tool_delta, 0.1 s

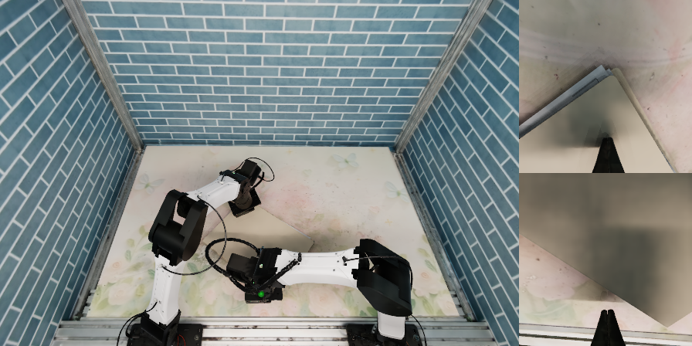R 16 866 236, -6 100 3, 100 6 4, 0. L -30 868 536, 14 96 24, 91 -22 36, 0. Camera 896, 1 78 63, 100 -1 0

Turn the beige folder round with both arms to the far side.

R501501508502500501500 L496495513501500500500
